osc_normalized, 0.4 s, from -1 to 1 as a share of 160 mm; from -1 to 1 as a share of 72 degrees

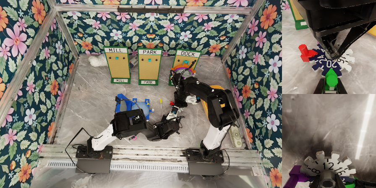R 290 -179 54, -1 -2 -100, -100 -3 1, 21. L 241 -153 41, 85 -43 -31, -45 -89 0, 16. Camera -187 37 990, 51 2 -86, 3 -100 0

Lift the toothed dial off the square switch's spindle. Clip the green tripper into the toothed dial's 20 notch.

[-0.017, 0.004, -0.004, 0.000, 0.000, 0.000, 0.78, 0.007, -0.001, 0.010, 0.000, 0.000, 0.000, 0.73]
